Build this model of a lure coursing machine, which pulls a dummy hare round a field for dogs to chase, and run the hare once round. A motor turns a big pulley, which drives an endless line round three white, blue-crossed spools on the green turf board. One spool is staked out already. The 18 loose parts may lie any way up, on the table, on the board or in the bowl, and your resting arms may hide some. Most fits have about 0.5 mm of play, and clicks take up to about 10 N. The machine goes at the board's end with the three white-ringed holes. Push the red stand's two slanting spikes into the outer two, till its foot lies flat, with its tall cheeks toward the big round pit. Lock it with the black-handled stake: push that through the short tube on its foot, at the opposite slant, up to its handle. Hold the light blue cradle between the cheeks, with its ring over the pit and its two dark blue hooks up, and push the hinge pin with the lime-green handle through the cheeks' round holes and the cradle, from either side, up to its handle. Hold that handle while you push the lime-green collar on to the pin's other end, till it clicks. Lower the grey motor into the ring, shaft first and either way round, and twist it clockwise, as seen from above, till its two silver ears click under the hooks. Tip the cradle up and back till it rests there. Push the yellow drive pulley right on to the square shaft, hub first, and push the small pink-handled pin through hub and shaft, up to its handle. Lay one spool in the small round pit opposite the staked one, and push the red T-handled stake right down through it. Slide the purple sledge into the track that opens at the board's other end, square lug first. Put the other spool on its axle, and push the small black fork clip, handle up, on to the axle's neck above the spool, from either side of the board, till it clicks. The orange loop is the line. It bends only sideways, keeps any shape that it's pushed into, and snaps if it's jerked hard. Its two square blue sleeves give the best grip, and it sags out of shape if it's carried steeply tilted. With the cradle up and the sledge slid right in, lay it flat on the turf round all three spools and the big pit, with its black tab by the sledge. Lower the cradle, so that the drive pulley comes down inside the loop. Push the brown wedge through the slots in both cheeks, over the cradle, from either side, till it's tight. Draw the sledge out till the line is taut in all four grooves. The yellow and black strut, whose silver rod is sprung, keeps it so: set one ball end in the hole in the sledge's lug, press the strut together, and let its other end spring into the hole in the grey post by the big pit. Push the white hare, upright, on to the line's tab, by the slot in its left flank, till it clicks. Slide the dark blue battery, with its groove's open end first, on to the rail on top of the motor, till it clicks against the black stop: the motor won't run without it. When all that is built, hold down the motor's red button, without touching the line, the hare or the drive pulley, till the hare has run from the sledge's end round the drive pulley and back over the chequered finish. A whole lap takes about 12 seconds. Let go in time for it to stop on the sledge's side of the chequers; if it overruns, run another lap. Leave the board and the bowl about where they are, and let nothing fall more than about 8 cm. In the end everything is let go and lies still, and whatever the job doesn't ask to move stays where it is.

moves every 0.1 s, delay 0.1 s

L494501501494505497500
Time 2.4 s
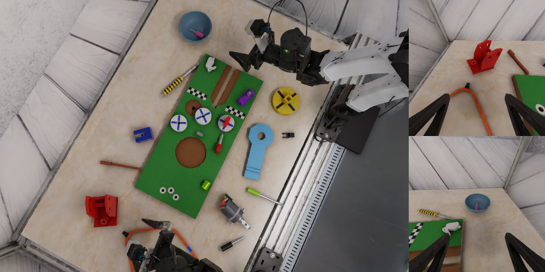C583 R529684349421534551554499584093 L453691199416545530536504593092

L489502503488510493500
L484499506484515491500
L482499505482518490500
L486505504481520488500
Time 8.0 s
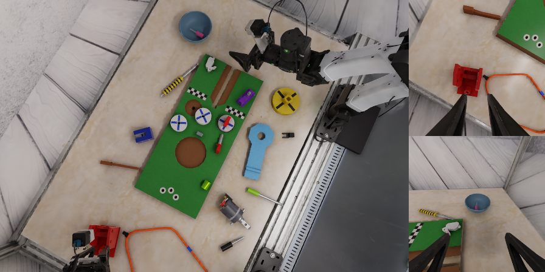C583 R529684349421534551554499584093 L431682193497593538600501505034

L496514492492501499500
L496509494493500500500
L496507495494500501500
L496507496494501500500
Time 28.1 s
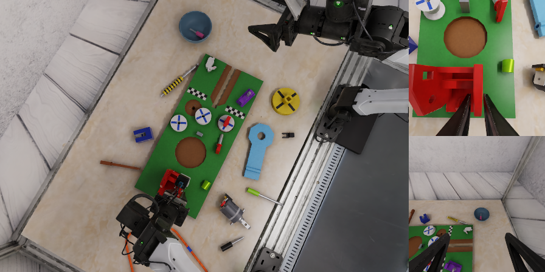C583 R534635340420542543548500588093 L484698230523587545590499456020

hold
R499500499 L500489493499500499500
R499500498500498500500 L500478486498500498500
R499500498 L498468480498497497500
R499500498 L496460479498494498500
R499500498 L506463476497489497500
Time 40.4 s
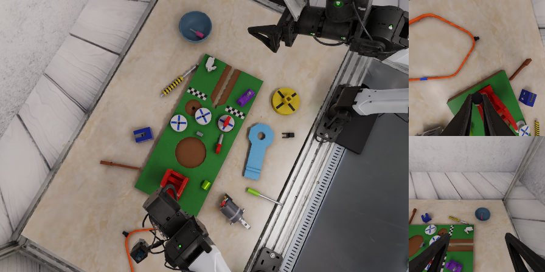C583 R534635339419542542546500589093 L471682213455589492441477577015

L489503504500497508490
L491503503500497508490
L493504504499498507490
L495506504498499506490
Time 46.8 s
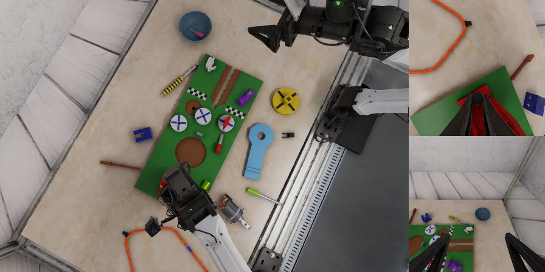C583 R534635339419542542546500589093 L472697224445583490441470575015

L523525513504506486490
L523525513504506486490
L523525513504506486490
L523525514504506486490
L523525513504506486490
L516518509503504490490
L510511505501502494490
L505506503501501497490
L501500500500500500490
L502501501501501499514
L502501501501501499513
L502501502501501499511
L501500502
L501499502
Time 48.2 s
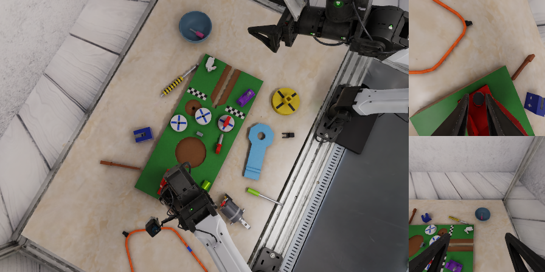C583 R534635339419542542546500589093 L472697223444582490442470575027

L501500502
L502500502
L502499502
L501499502
L501499502
L501499501
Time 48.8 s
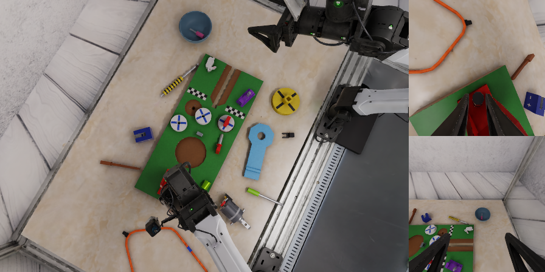C583 R534635339419542542546500589093 L472697224445583490442470575027

hold
hold
hold
hold
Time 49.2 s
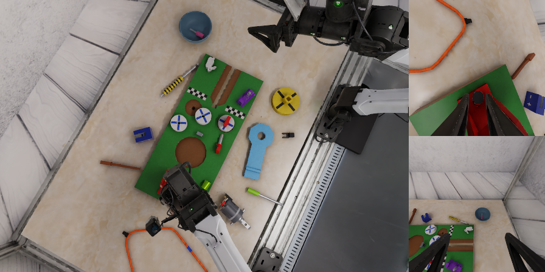C583 R534635339419542542546500589093 L472697224445583491442470575027

R500501500 L510487500497502498500
R500502500 L520476499494504496500
R500502500 L520474500495505496500
R500502500 L520466502496507497500
R500502500 L521462503496509497500
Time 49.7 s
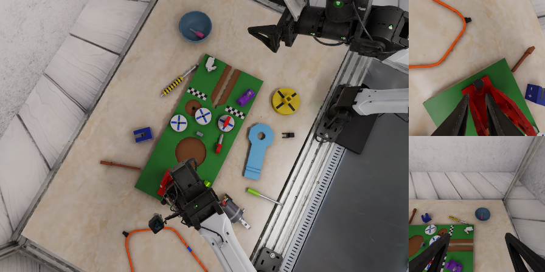C583 R534635339419542542546500589093 L476694225447584489444475579027

R500502500 L523459506496512497500
R500502500 L525461509494517496500
R500502500 L526465508492520494500
R500502500 L526474507491523493500
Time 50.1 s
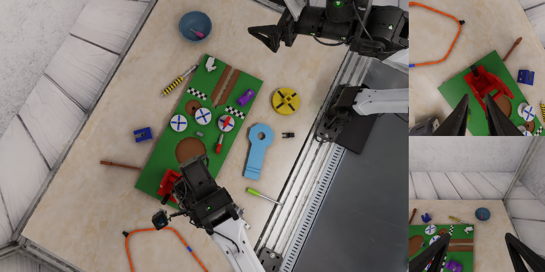C583 R534635339420542542546500589093 L483682229449586494455479587027

L526479507490524493500
L526484506490525493500
L525485508490525493500
L524487509491526494500
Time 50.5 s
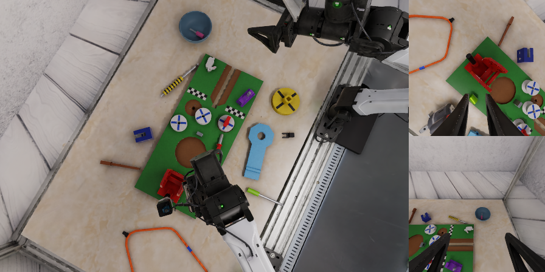C583 R534635339420542542546500589093 L491677233454589497476491597027

L524489510491526494500
L524491510492526494506
L524492511492526494506
L524495511492526494509
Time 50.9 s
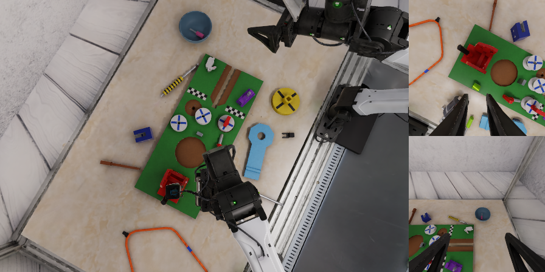C583 R534635339420542542546500589093 L499675236459591501502500600031

L524497512492526494507
L523500512492527494510
L523502513492527494506
L523505513491527495509
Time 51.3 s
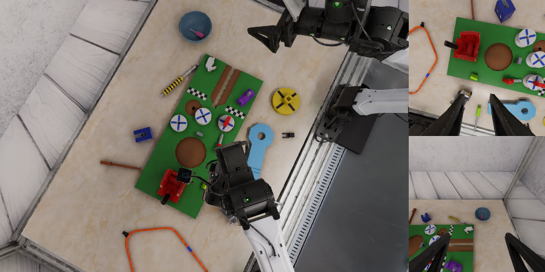C583 R534635339420542542546500589093 L506673240465593505528506596043

L523506514491527495506
L524507514492527495510
L523507514493527494507
L523507514493527494509
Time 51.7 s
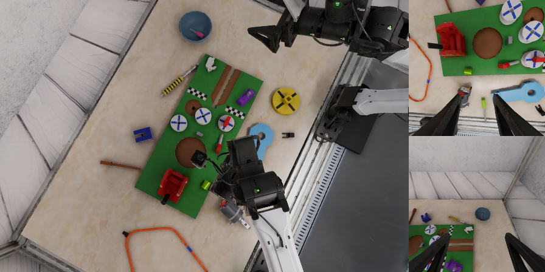C583 R534635339419542542546500589093 L514675243471596506553511584054

L523508515493527495506
L524509515494527495509
L524510514494527495507
L524510514495527495510
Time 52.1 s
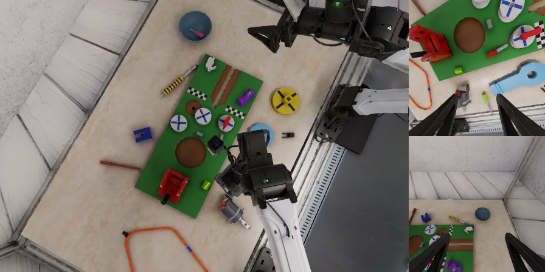C583 R534635339419542542546500589093 L522677247477597506574513566065

L523510516495527495507
L524510516495528495506
L524511517496528494500
L524512516496528494500
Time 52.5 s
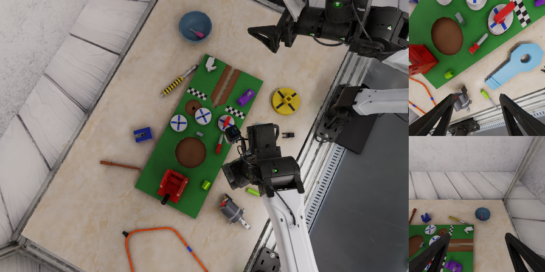C583 R534635339419542542546500589093 L528679250483598506588513546074

L524512516496528494500
L525513517497528495500
L526513518497528494500
L525516519498527494500
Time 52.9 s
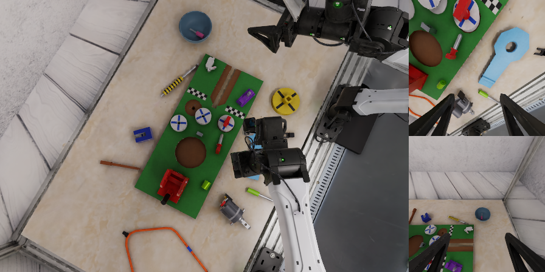C583 R534635339419542542546500589093 L536683254490599505598509516075

L524518521499527494500
L517514516500519496500
L514516514501515496500
L512516513502512497500
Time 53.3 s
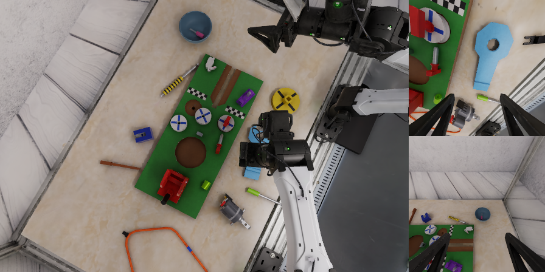C583 R534635339419542542546500589093 L542688258495600503600505492075

L511518512501511497500
L511521510500510497500
L508519506499507497500
L506518503498505498500
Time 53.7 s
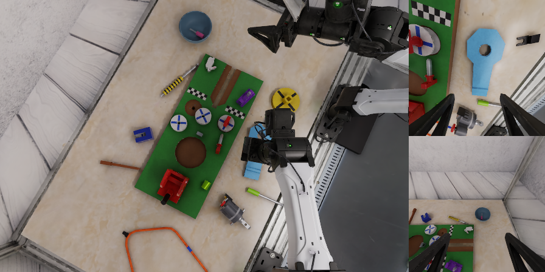C583 R534635339419542542546500589093 L545691260497600505598504481075

L505516502498503498500
L505517501498503498500
L506518500498503498500
L506519500498503498500
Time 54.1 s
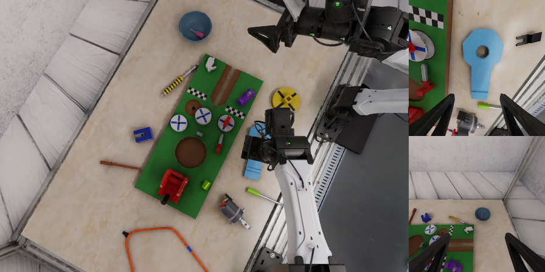C583 R534635339419542542546500589093 L546694261497600504597503478075

L506517500498502498500
L504514501
L503511501
L503509500
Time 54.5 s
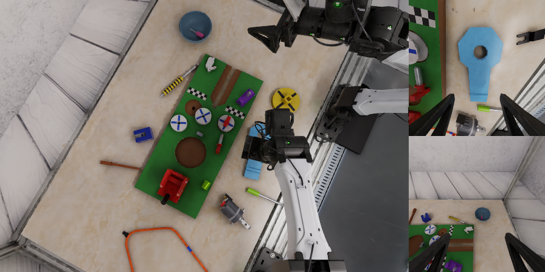C583 R534635339419542542546500589093 L546696261498600503597503476075

L503509500
L503509500
L502508500
L502506500
L501502500
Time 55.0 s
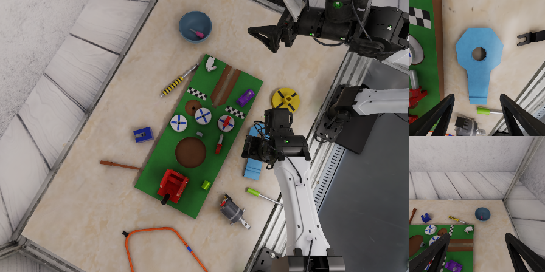C583 R534635339419542542546500589093 L547698261499600503597502476075

hold
hold
hold
L501510502501500500500
L501518503502501499500
